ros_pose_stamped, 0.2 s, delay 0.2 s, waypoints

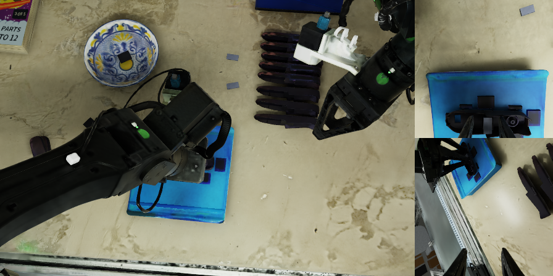R 255 -130 139, -34 56 -76, 59 -51 -63, 39. L 237 79 46, 26 -10 -96, -15 -99 6, 26. Camera 3 2 860, 31 4 -95, 1 -100 -4
right_pose: {position: {x: 0.2549, y: -0.1299, z: 0.1387}, orientation: {x: -0.866, y: -0.360, z: 0.054, w: 0.343}}
right_gripper: {position: 0.0393}
left_pose: {position: {x: 0.2366, y: 0.0793, z: 0.0460}, orientation: {x: 0.988, y: -0.068, z: 0.135, w: 0.040}}
left_gripper: {position: 0.0261}

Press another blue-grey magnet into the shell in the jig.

right_pose: {position: {x: 0.2552, y: -0.1294, z: 0.1390}, orientation: {x: -0.864, y: -0.365, z: 0.053, w: 0.342}}
right_gripper: {position: 0.0382}
left_pose: {position: {x: 0.2371, y: 0.0775, z: 0.0785}, orientation: {x: 0.993, y: -0.071, z: 0.078, w: 0.045}}
left_gripper: {position: 0.0267}
